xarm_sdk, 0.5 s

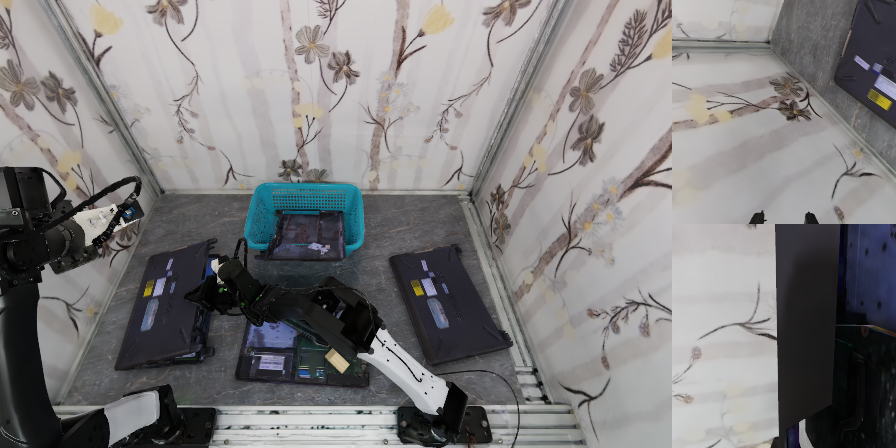R 283 316 88, 10 96 -27, 0 -28 -96, 2. L 240 380 418, 68 29 -68, -58 -36 -73, 21. Camera -131 -60 885, 64 -1 -77, 0 -100 1
right.set_servo_cartesian([282.8, 315.6, 88.2, -105.9, -1.8, -5.7])
right.set_gripper_position(17)
left.set_servo_cartesian([240.2, 380.3, 417.8, -132.6, -4.3, -63.1])
left.set_gripper_position(191)

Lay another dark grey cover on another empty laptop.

right.set_servo_cartesian([284.4, 318.2, 100.7, -103.6, -2.7, -5.8])
right.set_gripper_position(0)
left.set_servo_cartesian([245.9, 376.7, 426.5, -130.1, -5.5, -65.0])
left.set_gripper_position(193)
